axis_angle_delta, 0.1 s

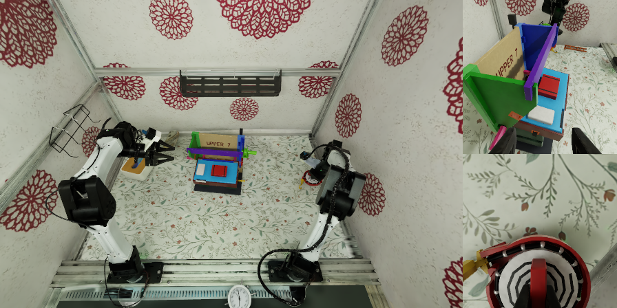R 407 -477 62, 26 3 -96, 62 -77 15, 11. L 373 179 282, 11 -95 -29, -99 -12 0, 47. Camera -130 -64 879, 64 0 -77, -1 -100 0

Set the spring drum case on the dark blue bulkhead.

right position: 0.1 -0.1 2.5; rotation: -0.54 -0.84 0.00 1.8; gripper: 0.0
left position: 0.0 0.0 0.0; rotation: -0.99 -0.07 -0.11 0.1; gripper: 4.7
